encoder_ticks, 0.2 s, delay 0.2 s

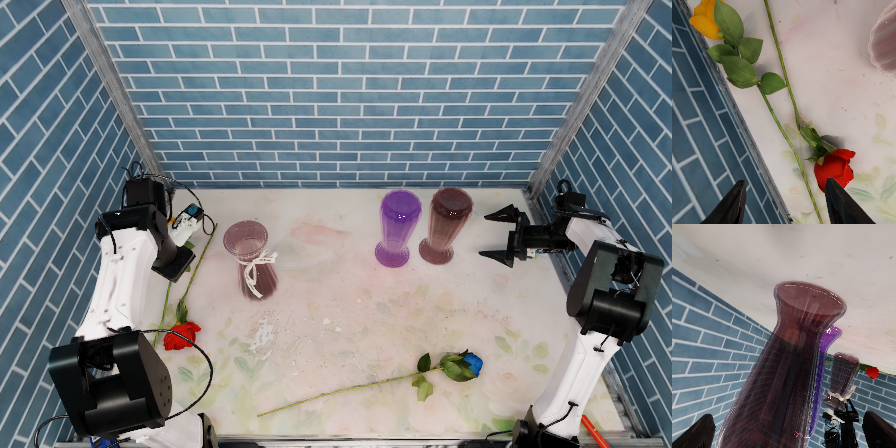R joints -21 126 97 -49 -59 81, 475 -333 122, 41 77 -49, -90 27 -33, 93. L joints 13 90 83 -62 -6 41, 343 405 202, 32 19 -93, -40 -86 -32, 52. Camera -119 58 893, 64 -1 -77, -1 -100 0
1812,3478,3154,1486,1372,2973,93,2197,3069,2992,1341,1978,2517,52

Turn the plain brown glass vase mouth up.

1817,3537,3209,1415,1260,3072,93,2278,3155,2975,1417,2110,2423,52
